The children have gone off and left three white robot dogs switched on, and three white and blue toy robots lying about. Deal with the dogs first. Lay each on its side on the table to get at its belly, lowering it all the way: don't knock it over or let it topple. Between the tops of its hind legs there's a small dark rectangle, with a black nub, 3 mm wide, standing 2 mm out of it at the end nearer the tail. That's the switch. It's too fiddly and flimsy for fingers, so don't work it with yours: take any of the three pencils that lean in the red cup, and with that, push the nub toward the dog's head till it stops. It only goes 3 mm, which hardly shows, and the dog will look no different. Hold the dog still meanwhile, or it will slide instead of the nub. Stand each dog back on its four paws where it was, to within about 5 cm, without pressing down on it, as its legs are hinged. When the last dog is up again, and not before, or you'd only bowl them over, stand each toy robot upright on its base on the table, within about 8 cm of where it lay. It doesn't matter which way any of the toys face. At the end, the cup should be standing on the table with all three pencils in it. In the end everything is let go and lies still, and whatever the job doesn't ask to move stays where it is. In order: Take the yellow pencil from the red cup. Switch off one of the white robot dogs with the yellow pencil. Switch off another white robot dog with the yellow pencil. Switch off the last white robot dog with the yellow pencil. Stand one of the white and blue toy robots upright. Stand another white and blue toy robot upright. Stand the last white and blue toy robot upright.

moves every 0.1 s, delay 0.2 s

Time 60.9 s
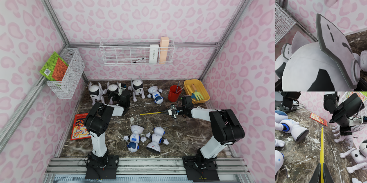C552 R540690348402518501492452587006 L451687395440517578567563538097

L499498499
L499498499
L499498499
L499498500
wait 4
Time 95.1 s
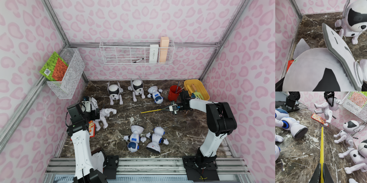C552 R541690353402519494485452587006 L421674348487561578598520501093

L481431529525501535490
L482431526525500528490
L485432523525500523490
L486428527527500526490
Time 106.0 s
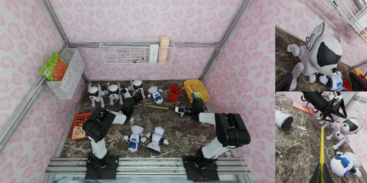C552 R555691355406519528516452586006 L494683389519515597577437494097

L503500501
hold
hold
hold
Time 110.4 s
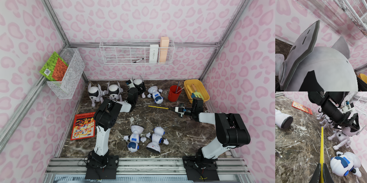C552 R555691355406519528516452586006 L501686411523516596578438492092

L501496500
L501490500
L501483500
L501478499
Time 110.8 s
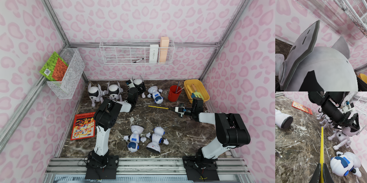C552 R555691355406519528516452586006 L501686411523516596578438492092

L500473498
L500467497
L499462497
L500463497503500498490
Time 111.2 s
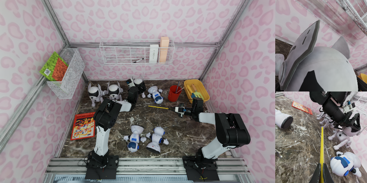C552 R555691355406519528516452586006 L502685412523520595579439494092

L500465498504500497490
L500466498506499497490
L500466498506499496490
L500466498506500496490
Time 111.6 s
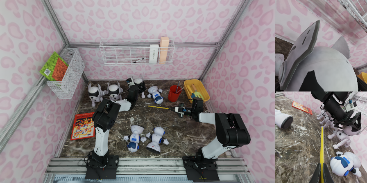C552 R555691355406519528516452586006 L502684411522522595580440495092

L500466498506500496490
L501467499507500496490
L501469500507500496490
L501475501507500496490
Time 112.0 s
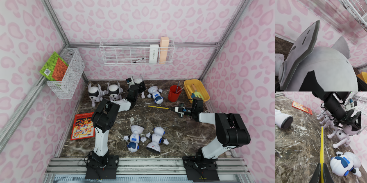C552 R555691355406519528516452586006 L501683411522523595580440496092

L501482502506500497490
L501488502504500498490
L501492502503500498490
L501494502
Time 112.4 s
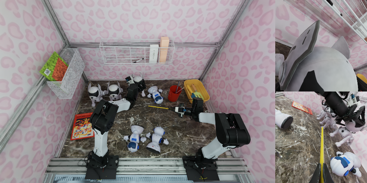C552 R555691355406519528516452586006 L501678411523519596579439493092

L501496501
hold
hold
L500502500
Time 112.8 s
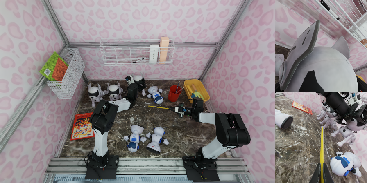C552 R555691355406519528516452586006 L501676411523516596578438492092

L500503500
L500503500
L500503500
L500502500
L500502500
L500502500
L500502500
L500502500
L502495490500508500490
L504488479501517500490
L502483466501524500490
L497479458501527500490
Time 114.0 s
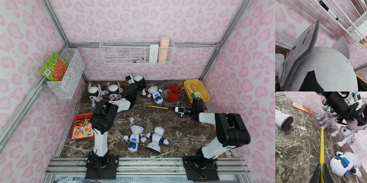C552 R555691355406519528516452586006 L502674408531516594576437486092

L498484468501521500490
L499493465500522501490
L500504459498524503490
L499514461497522504490
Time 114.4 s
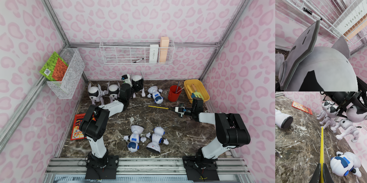C552 R555691355406519528516452586006 L500664399549510586569435468092

L497512459497522504490
L497510456499524504490
L497512458498522504490
L497517455498523504490
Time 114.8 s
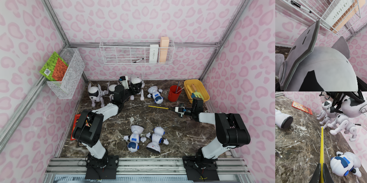C552 R555691355406519528516452586006 L498664390563511577564436457092

L497522453498524504490
L497526453497523504490
L495526454498521503490
L495525454499520503490
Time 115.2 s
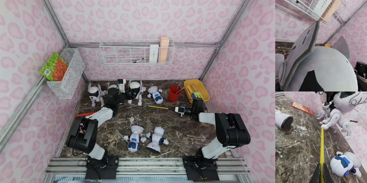C552 R555691355406519528516452586006 L494666377578511562554437444092

L495531465500515502490
L497535477500509502490
L499530487500506501490
L500532492498504501490
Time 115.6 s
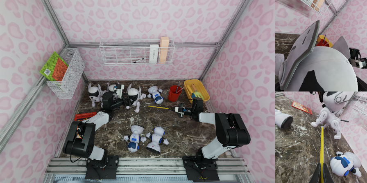C552 R555691355406519528516452586006 L492670369584511554548439438092

L499533495497502501490
L499535495496502502490
L499531494495501502490
L499529494495501502490
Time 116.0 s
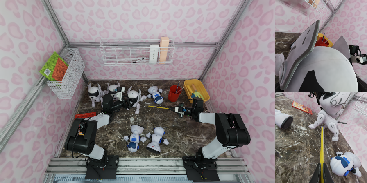C552 R555691355406519528516452586006 L492674369585510552547440436092

L498527493495501502490
L498530494494501502490
L499531494493501502490
L499532494493501502490
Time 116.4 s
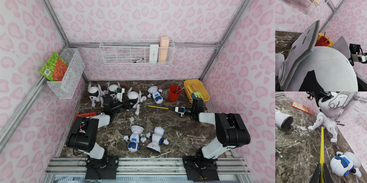C552 R555691355406519528516452586006 L492676369585510552547440436092

L498532493492501502490
L498529493493501502490
L498527493493501502490
L498524493494501502490
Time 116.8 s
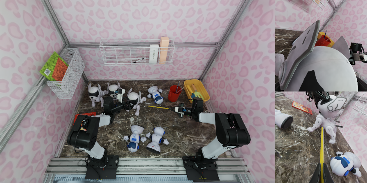C552 R555691355406519528516452586006 L492679369585511552547439436092

L498524493494501502514
L498524493493501502506
L498524493493501502505
L499524493493502502500
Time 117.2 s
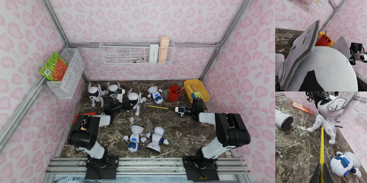C552 R555691355406519528516452586006 L492679369585510552547440436096

L499526493491501502500
L500523494490501501500
L501516495492501501500
L502511497493501500500
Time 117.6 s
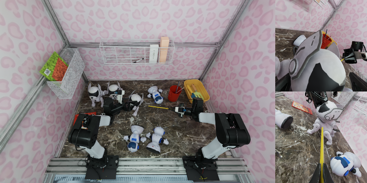C552 R555691355406519528516452586006 L491682368584512552548440436097

L502508497495501500500
L501505498496501500500
L501502499
hold
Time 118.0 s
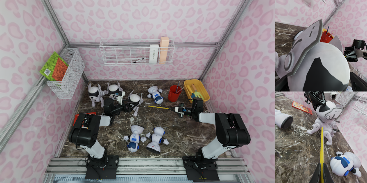C552 R555691355406519528516452586006 L491685367585515551548437439097

hold
L500497501
L500496501
L500496501
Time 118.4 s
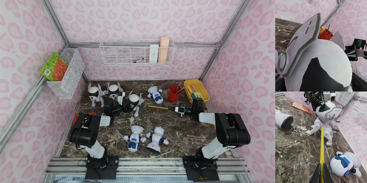C552 R555691355406519528516452586006 L491686367585516550548435440097

L500496501
L500496501
L500496501
L500496501
L500496501
L500496501
L500496501
L500496501
L500496501
L500496501
L500496501
L500497501
L500497501
L500497501
L500497501
L500498501
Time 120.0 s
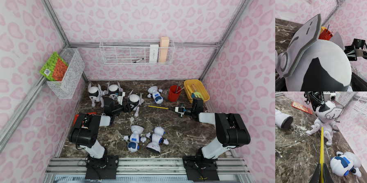C552 R555691355406519528516452586006 L492685367585516550547436440097

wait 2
L498499502
L497499502
L496499502
L495500502
L492499500
L491499497
L490500493500502500500
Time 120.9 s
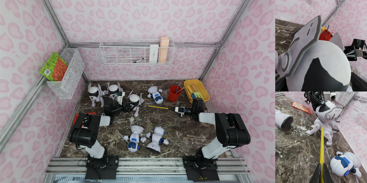C552 R555691355406519528516452586006 L491685367585515550547436439097

L490501489499503500500
L482499484499502500500
L475499481499500500500
L469503476496499502500
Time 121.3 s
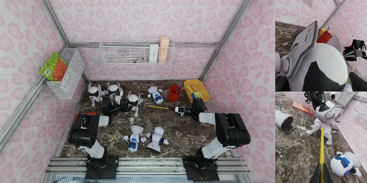C552 R555691355406519528516452586006 L485683366585513552547438438097

L467509471494500503500
L477513475493501503500
L487513483495496508500
L496513489497491513500
